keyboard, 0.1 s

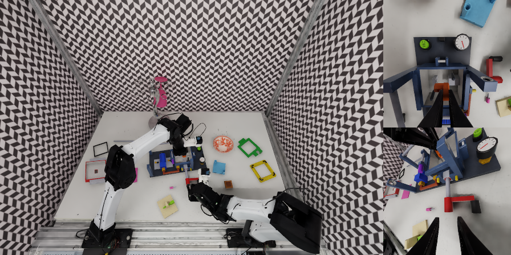R -5 828 311, -47 61 63, 85 51 14, 34. L -46 792 476, 24 97 5, 18 1 -98, 9. Camera 880, -1 77 63, 100 1 0

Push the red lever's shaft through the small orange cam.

R> x1 L> x9
